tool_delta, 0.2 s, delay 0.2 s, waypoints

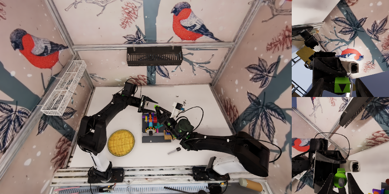R 62 603 413, -56 -12 82, 50 74 45, 19. L 43 607 423, 96 15 -22, 26 -62 74, 50. Camera 883, -1 77 64, 100 1 0

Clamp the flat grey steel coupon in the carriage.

R500501500500500500481 L501505501500502501501
